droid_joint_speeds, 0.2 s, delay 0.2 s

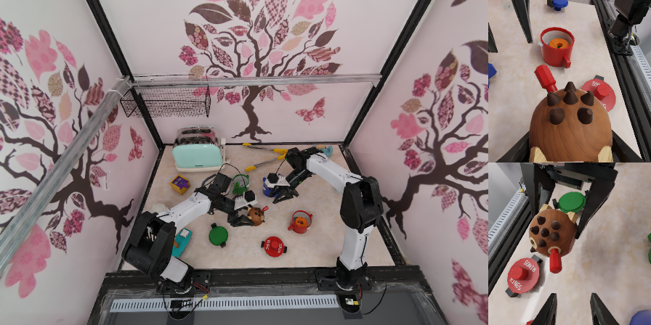R joints 22 111 93 -78 -49 -86, 274 -57 160, -35 68 -65, 93 32 -16, 34. L joints -28 86 51 -30 53 48, 211 43 129, -13 -82 -56, -99 6 15, 64. Camera -139 68 879, 65 0 -76, -2 -100 -1

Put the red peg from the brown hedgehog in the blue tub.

[0.00, 0.00, 0.01, 0.00, 0.00, 0.00, 0.64, 0.01, -0.01, -0.01, 0.03, 0.02, 0.01, 0.76]
